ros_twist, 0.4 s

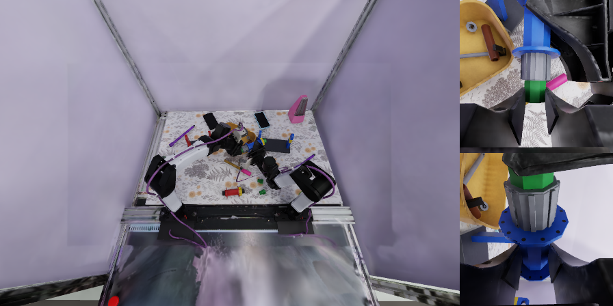R 353 -113 156, 88 47 -7, 5 4 100, 34. L 310 -24 160, 27 -74 -62, -88 -45 14, 27. Camera -174 11 958, 51 2 -86, 1 -100 -2

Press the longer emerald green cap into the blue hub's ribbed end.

right_twist: {linear: {x: 0.001, y: -0.002, z: 0.000}, angular: {x: -0.01, y: 0.00, z: -0.02}}
right_gripper: {position: 0.000}
left_twist: {linear: {x: 0.012, y: -0.021, z: -0.001}, angular: {x: 0.00, y: 0.00, z: 0.00}}
left_gripper: {position: 0.000}
